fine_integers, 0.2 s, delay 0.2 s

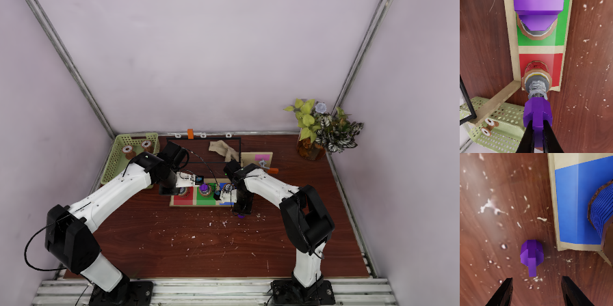R 289 -114 66, 4 1 -100, 98 -18 4, 50. L 330 143 174, 34 0 -94, -94 0 -34, 8. Camera -112 -68 900, 63 0 -77, -1 -100 -1
28863,-11411,6565,23974,19960,535,4987,33002,14313,17356,-20326,20322,-3530,819

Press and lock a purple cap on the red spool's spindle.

28274,-11440,6101,24042,20194,23,4994,32973,14333,17474,-20313,20313,-3577,0
